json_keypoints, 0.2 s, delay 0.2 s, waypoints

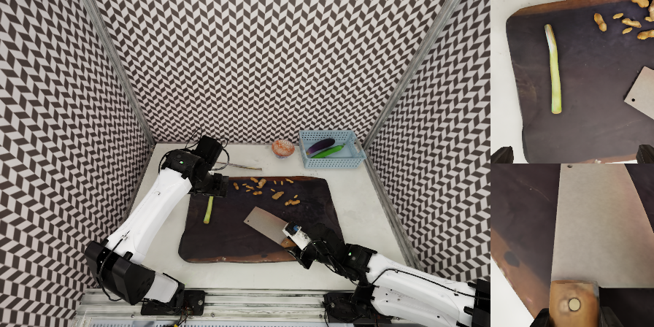R 168 -90 83, 41 55 -73, 80 -60 0, 36. L 295 192 246, 34 -4 -94, -10 -99 1, 90. Camera -101 74 865, 63 0 -77, 1 -100 1
{"right": {"points": [118.7, -155.3, 170.1, 145.6, -72.8, 82.6, 190.4, -106.5, 82.5]}, "left": {"points": [253.7, 197.8, 358.4, 289.3, 137.9, 246.3, 300.2, 247.0, 245.1]}}

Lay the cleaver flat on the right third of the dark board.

{"right": {"points": [126.3, -145.5, 193.3, 174.5, -66.3, 116.4, 190.4, -78.5, 116.5]}, "left": {"points": [255.2, 198.4, 358.3, 289.2, 138.2, 246.0, 300.8, 247.1, 244.6]}}
